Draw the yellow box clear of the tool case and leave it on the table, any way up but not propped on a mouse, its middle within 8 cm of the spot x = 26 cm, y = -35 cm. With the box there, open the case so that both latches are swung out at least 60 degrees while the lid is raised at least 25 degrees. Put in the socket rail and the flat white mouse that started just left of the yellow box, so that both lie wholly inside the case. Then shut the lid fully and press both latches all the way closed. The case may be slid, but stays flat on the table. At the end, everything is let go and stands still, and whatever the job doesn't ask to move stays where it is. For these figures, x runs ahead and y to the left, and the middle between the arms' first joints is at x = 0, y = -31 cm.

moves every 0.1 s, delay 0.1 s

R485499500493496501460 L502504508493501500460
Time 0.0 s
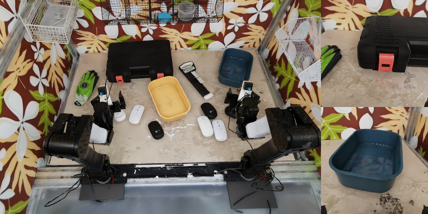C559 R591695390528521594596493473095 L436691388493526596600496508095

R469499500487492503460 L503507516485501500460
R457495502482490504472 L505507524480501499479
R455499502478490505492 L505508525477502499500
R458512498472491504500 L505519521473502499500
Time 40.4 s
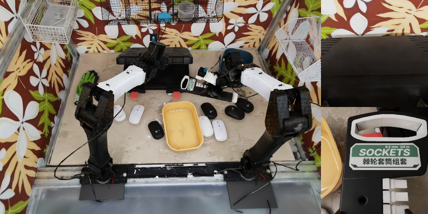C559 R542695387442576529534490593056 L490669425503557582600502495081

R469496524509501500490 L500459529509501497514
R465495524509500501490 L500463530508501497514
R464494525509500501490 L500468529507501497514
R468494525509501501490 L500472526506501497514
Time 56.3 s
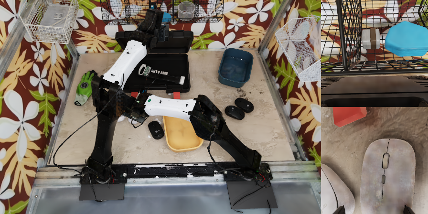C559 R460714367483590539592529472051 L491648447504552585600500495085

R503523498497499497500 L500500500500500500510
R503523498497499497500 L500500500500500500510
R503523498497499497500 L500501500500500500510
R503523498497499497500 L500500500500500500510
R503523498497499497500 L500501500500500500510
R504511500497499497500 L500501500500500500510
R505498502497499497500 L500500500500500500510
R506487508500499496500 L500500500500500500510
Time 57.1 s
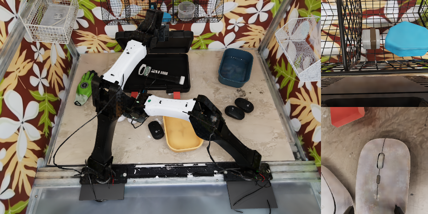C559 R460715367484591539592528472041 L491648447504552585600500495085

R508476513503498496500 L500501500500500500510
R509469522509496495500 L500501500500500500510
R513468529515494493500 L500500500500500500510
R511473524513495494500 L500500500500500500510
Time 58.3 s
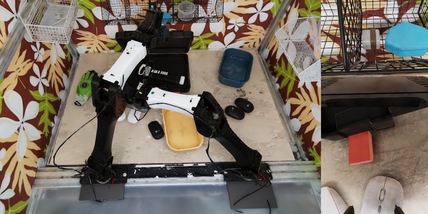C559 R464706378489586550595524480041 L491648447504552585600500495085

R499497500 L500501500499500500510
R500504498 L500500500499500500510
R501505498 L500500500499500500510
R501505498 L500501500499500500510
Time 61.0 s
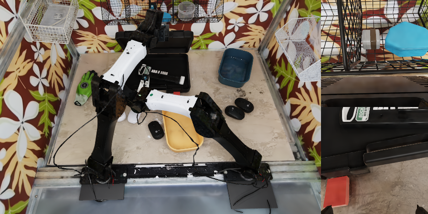C559 R476706389515569571597504476085 L491648447504552585600500495085

R501513484496505497500 L500500500500500500510
R500509484496505499500 L500500500500500500510
R501510486496504499500 L500500500500500500510
R503512488496504498500 L500500500500500500510
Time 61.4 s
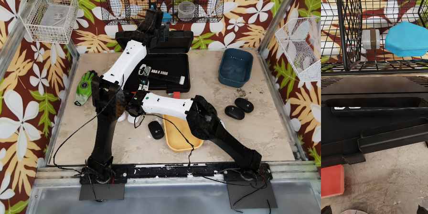C559 R475707385517571569596503473085 L491648447504552585600500495085

R502513490496503498500 L500500500500500500510
R500513490495502499500 L500500500500500500510
R500512489495502499500 L500500500500500500510
R500511489495502500500 L500500500500500500510
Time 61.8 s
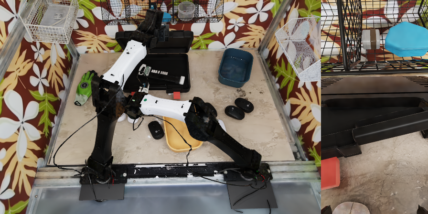C559 R475709382519572567596502470085 L491648447504552585600500495085

R500510491496502500500 L500500500500500500510
R501510494496501499500 L500500500500500500510
R501509496497501498500 L500500500500500500510
R501508498 L500500500500500500510
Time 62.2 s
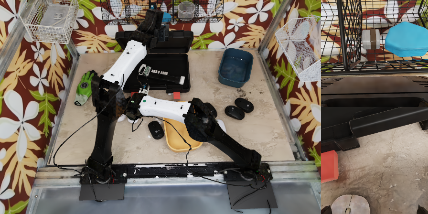C559 R475710380520574565595502469085 L491648447504552585600500495085

R501507498 L500500500500500500510
R501507498 L500500500500500500510
R501506498 L500500500500500500510
R501504499 L500500500500500500510
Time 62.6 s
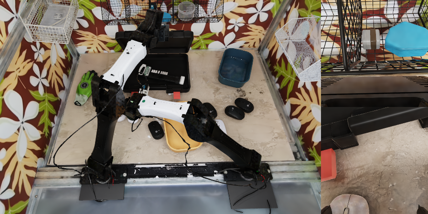C559 R475711379521574564595500468085 L491648447504552585600500495085

L500500500500500500510
L500500500500500500510
L500500500500500500510
R488501497502495502500 L500500500500500500510
R477502494504490502500 L500500500500500500510
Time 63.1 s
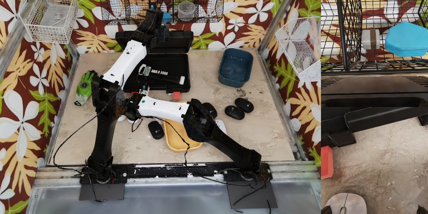C559 R475712379521575563595500468085 L491648447504552585600500495085

R469504492505486503500 L500501500500500500510
R466504491506484502500 L500500500500500500510
R475501496505488502500 L500500500500500500510
R482503498504493502500 L500500500500500500510
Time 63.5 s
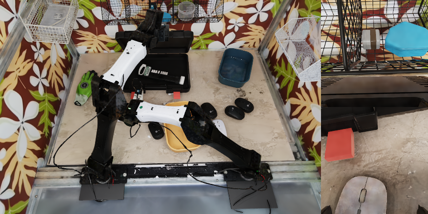C559 R467714376512573567598502480085 L491648447504552585600500495085

R489508498503496501500 L500500500500500500510
R494510498502497500500 L500500500500500500510
R496515495502498499500 L500500500500500500510
R497516495 L500500500500500500510
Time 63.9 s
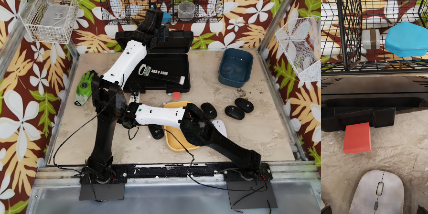C559 R463715374507572569599505484085 L491648447504552585600500495085

R498516496 L500501500500500500510
R499513498 L500500500500500500510
R500512499 L500500500500500500510
R500511500 L500500500500500500510
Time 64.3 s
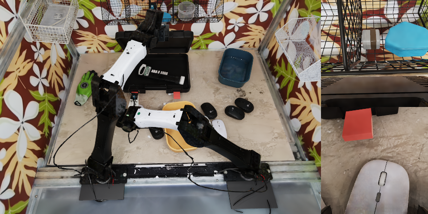C559 R462719373507573568599504486085 L491648447504552585600500495085

R501512500 L500500500500500500510
R501513499 L500500500500500500510
R501511499 L500500500500500500510
R501509500 L500500500500500500510
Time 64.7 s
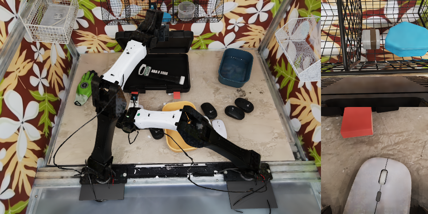C559 R462720372507572569599504486085 L491648447504552585600500495085

R501507500 L500500500500500500510
R501506501 L500500500500500500510
R502506501 L500500500500500500510
R502506501 L500500500500500500510
R502506500 L500500500500500500510
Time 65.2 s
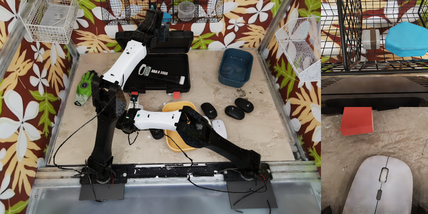C559 R462721372507571570599504486085 L491648447504552585600500495085

R502506500 L500500500500500500510
R502506500 L500500500500500500510
R501506500 L500500500500500500510
R501506499497499500500 L500500500500500500510
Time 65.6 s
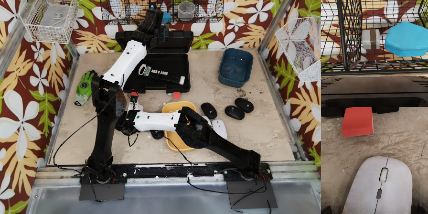C559 R462721372507569572599504485085 L491648447504552585600500495085

R501506499497499500500 L500501500500500500510
R500506499497499500460 L500500500500500500510
R501506499496499500460 L500500500500500500510
R500505498496499501474 L500500500500500500510
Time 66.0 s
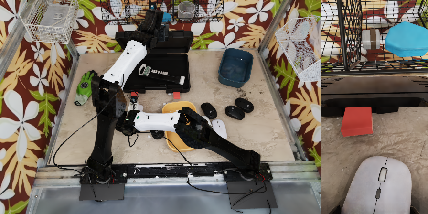C559 R462721372508569572599504486064 L491648447504552585600500495085

R500504499497500501481 L500500500500500500510
R500504499497500501481 L500500500500500500510
R500504499497500501481 L500500500500500500510
R500504499497500501490 L500500500500500500510
R500504499497500501490 L500500500500500500510
R500504499497500501490 L500500500500500500510
R500504499497500501490 L500500500500500500510
R500504499497500501490 L500500500500500500510
R500504499497500501490 L500501500500500500510
R500504499497500501490 L500500500500500500510
R500504499497500501490 L500500500500500500510
R503493500497500501490 L500500500500500500510
R506483500497500501490 L500500500500500500510
R511473503498499501490 L500500500500500500510
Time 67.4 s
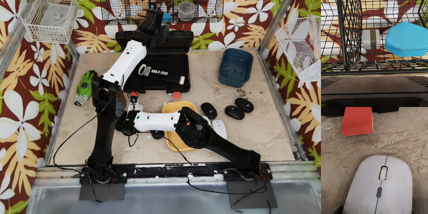C559 R462721372508569572599504486061 L491648447504552585600500495085

R517465505499497500490 L500500500500500500510
R525457511502494499490 L500500500500500500510
R529449519506491499490 L500500500500500500510
R528441526509489501490 L500500500500500500510
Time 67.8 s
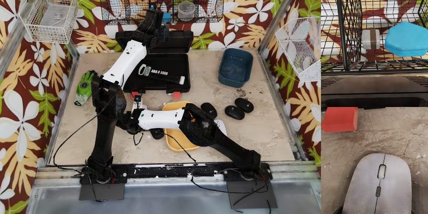C559 R470721371509572569599498489060 L491648447504552585600500495085

R523435530512488504490 L500500500500500500510
R507440524512490506490 L500500500500500500510
R495450516510493507490 L500500500500500500510
R488460511509496507490 L500500500500500500510
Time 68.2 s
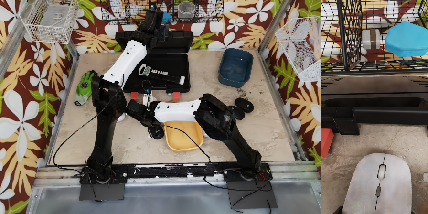C559 R481713378505570571600496497059 L491648447504552585600500495085

R490468505507497505490 L500500500500500500510
R493469504506498504490 L500500500500500500510
R494469504506499505490 L500501500500500500510
R494470504505500505490 L500500500500500500510
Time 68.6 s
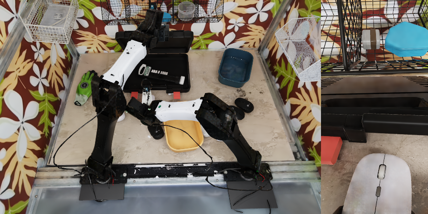C559 R479711379501569573600497501059 L491648447504552585600500495085

R495474503505500504490 L500500500500500500510
R497484502503501502490 L500500500500500500510
R499493502 L500500500500500500510
R500498502 L500500500500500500510
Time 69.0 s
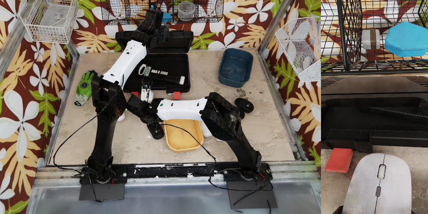C559 R477704380498566575600501502059 L491648447504552585600500495085

R501500502 L500500500500500500510
R501502501 L500500500500500500510
R501503500 L500500500500500500510
R502504500 L500500500500500500510
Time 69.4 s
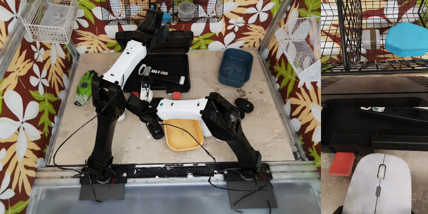C559 R477703380498565576600502501059 L491648447504552585600500495085

R502505500 L500500500500500500510
R501505500 L500500500500500500510
R501504500 L500501500500500500510
R500504500 L500500500500500500510
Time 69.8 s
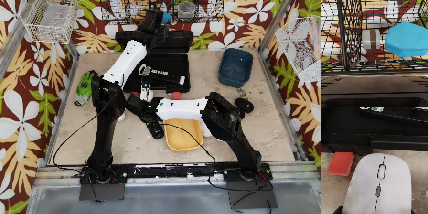C559 R477703380499565576600501501059 L491648447504552585600500495085

R500504500 L500501500500500500510
R500504500 L500500500500500500510
R500504500 L500500500500500500510
R500504500 L500500500500500500510
R500504500 L500501500500500500510
R500503500 L500500500500500500510
R500503500 L500500500500500500510
L500500500500500500510
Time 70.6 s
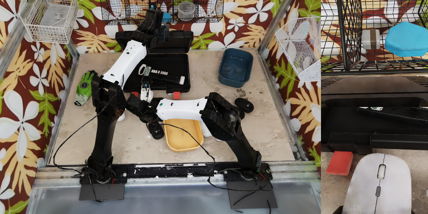C559 R477704380499565576600501501059 L491648447504552585600500495085

L500500500500500500510
L500500500500500500510
L500500500500500500510
R510500512 L500501500500500500510
R519499523500499500490 L500500500500500500510
R522499525 L500500500500500500510
R527496530500497500490 L500500500500500500510
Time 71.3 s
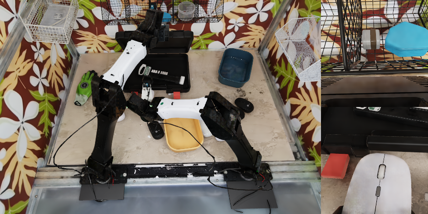C559 R482707385502566575600499499059 L491648447504552585600500495085

R524487530501495501490 L500500500500500500510
R516480525502494503490 L500501500500500500510
R515476526502494504490 L500500500500500500510
R517477529502494504490 L500501500500500500510
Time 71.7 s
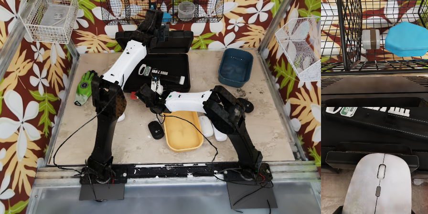C559 R491708394503567575600496499059 L491648447504552585600500495085

R515481524502494503490 L500500500500500500510
R518484527501494503490 L500500500500500500510
R518486528501494503490 L500500500500500500510
R514485524501494504490 L500501500500500500510
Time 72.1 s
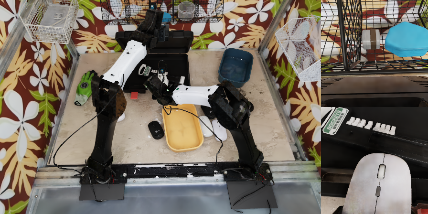C559 R498708404503567574600496500059 L491648447504552585600500495085

R515486527501495504490 L500501500500500500510
R516489529500496504490 L500501500500500500510
R512490525500496505490 L500500500500500500510
R512492530500496505490 L500501500500500500510
